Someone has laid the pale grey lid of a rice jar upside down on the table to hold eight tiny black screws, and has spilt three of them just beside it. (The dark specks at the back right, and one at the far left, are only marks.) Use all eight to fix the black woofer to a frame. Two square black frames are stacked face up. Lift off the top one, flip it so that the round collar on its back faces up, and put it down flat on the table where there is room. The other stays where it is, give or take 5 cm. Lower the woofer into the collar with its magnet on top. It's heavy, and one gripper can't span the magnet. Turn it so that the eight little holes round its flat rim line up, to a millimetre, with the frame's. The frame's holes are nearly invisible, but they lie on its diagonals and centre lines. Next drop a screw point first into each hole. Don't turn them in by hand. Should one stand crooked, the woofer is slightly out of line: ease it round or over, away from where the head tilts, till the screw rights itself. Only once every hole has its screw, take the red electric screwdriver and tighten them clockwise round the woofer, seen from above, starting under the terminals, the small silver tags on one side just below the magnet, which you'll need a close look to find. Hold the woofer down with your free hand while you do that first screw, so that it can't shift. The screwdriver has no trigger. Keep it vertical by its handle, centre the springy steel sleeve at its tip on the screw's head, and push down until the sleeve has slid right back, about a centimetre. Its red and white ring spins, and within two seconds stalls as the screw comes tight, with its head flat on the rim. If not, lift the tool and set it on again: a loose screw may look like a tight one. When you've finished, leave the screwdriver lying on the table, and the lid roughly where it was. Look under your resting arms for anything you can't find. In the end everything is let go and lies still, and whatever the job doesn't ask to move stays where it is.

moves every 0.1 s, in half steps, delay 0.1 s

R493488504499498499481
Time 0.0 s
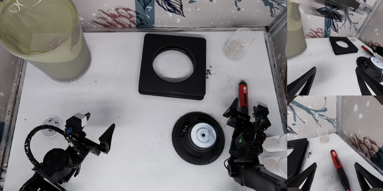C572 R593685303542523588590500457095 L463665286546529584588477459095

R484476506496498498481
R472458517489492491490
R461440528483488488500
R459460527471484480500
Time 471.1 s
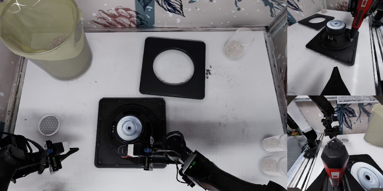C572 R478675259402522505506504600032 L439690264580551532538498407000

R522570485481502477490
R520570487481502477490
R520570487481502477490
R520570487481502477490
R520570484481502477490
R520570484481502477490
R522570485481502477490
R520570487481502477490
R520570487481502477490
R520570484481502477490
R520570484481502477490
R520570484481502477490
R515538489489502485490
R507504493497500497490
R503474497505500506490
R497446500512498516490
R491414502520496525490
R486384505530496535490
R486384505528496534490
R486386505528496534490
R486386505528498534490
R486386505528498534490
R490400507520498525490
R494412505512500516490
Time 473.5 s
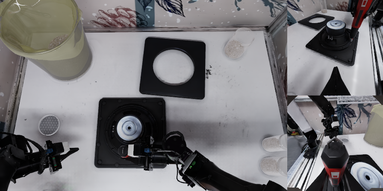C572 R478675259402521505506504600032 L439690264580551532538498407000

R494414505512500516490
R496426504509500510490
R496434504507500507490
R497440503505500506490
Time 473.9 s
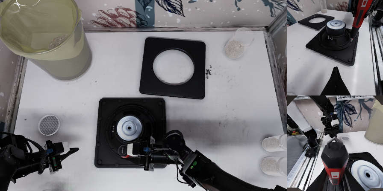C572 R479675259404527504507508599032 L439690264580551532538498407000

R496440504508500509490
R500440500511500515490
R502438496515500519490
R506438492518498522490
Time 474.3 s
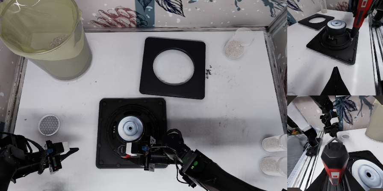C572 R479675259405530504507509599032 L439690264580551532538498407000

R509440486520498525490
R508438488520498525490
R505440490519496523490
R500440494516496523490
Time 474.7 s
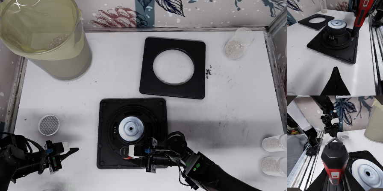C572 R480675258404528506508507599032 L439690264580551532538498407000

R499440493515496522490
R497440494515496522490
R497440494513496520490
R496440496513496520490
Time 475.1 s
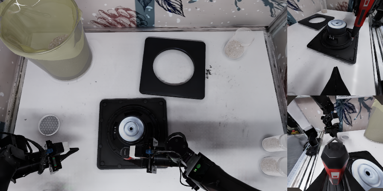C572 R481675258404527506508506599032 L439690264580551532538498407000

R494442497513496520490
R492442500513496520490
R490442501513496520490
R490444501512496519490
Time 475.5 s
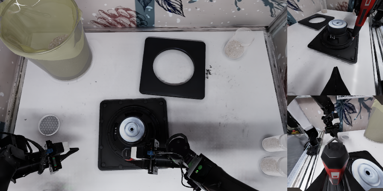C572 R482675257404527506508506600032 L439690264580551532538498407000

R490448501512496519490
R490454501512496516490
R490462501511496515490
R490468501508496512490
